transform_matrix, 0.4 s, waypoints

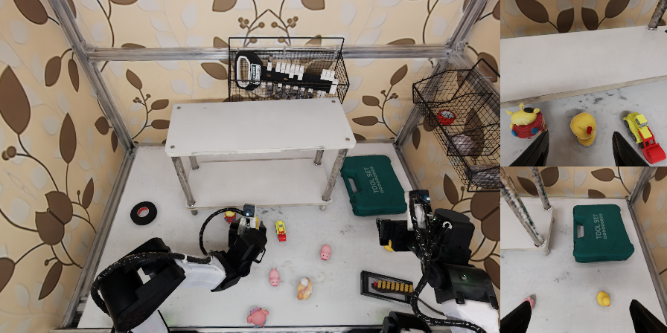R 241 -323 220, 82 -1 -57, -1 -100 0, 93. L 316 60 89, 89 -15 -42, -18 -98 -1, 59. Camera -117 51 882, 64 1 -77, -1 -100 -2
right matrix: 0.574 -0.007 0.819 0.241 -0.002 -1.000 -0.007 -0.323 0.819 0.003 -0.574 0.220; gripper: 0.093
left matrix: 0.413 -0.176 0.894 0.316 -0.086 -0.984 -0.154 0.060 0.907 -0.014 -0.422 0.089; gripper: 0.059

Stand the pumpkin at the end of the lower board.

right matrix: 0.573 -0.006 0.819 0.241 -0.001 -1.000 -0.007 -0.323 0.820 0.003 -0.573 0.220
left matrix: 0.380 -0.236 0.895 0.330 -0.077 -0.972 -0.223 0.048 0.922 0.016 -0.387 0.078; gripper: 0.058
